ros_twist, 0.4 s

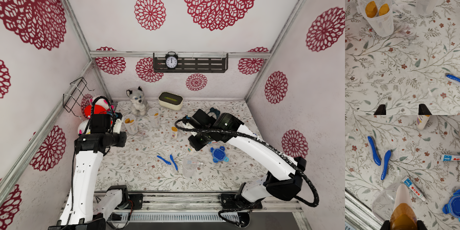R 202 -50 278, 28 26 -93, 63 -78 -3, 22. L 240 302 261, 57 -8 -82, -14 -99 0, 31. Camera -130 53 879, 64 0 -77, 0 -100 0

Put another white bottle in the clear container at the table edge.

right_twist: {linear: {x: -0.047, y: 0.009, z: -0.038}, angular: {x: -0.06, y: 0.03, z: 0.09}}
right_gripper: {position: 0.018}
left_twist: {linear: {x: 0.000, y: 0.000, z: 0.000}, angular: {x: 0.00, y: 0.00, z: 0.00}}
left_gripper: {position: 0.031}
